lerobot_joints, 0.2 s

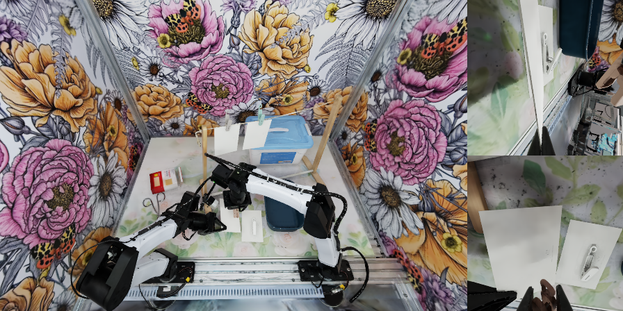R joints 58 116 106 -75 1 50, 213 43 129, 7 7 -100, 14 -99 -6, 20. L joints -24 65 19 -11 53 -36, 145 92 76, -3 -86 -51, -8 -51 86, 1. Camera -156 55 882, 65 -1 -76, -1 -100 0
{"right_j1.pos": 58.5, "right_j2.pos": 116.0, "right_j3.pos": 106.2, "right_j4.pos": -75.0, "right_j5.pos": 1.0, "right_j6.pos": 50.3, "right_grip.pos": 21, "left_j1.pos": -24.0, "left_j2.pos": 64.6, "left_j3.pos": 19.5, "left_j4.pos": -11.5, "left_j5.pos": 52.6, "left_j6.pos": -36.2, "left_grip.pos": 1}

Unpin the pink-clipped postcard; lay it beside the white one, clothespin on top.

{"right_j1.pos": 59.2, "right_j2.pos": 118.9, "right_j3.pos": 108.0, "right_j4.pos": -77.4, "right_j5.pos": -0.6, "right_j6.pos": 56.1, "right_grip.pos": 9, "left_j1.pos": -23.9, "left_j2.pos": 66.5, "left_j3.pos": 16.9, "left_j4.pos": -9.5, "left_j5.pos": 56.0, "left_j6.pos": -38.6, "left_grip.pos": 0}
